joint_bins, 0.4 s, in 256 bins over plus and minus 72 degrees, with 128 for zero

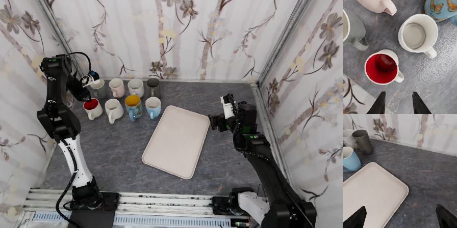R joints 5 60 44 -16 -13 -8, 339 -231 226, 80 30 -52, 35 -94 -1, 93. L joints 18 133 141 -93 13 62, 446 411 182, 14 -17 -98, -71 -70 2, 36. Camera -142 -36 921, 56 2 -83, 4 -100 0

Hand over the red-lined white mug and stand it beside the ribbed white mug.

128 128 128 128 128 128 255 128 128 127 128 128 128 98
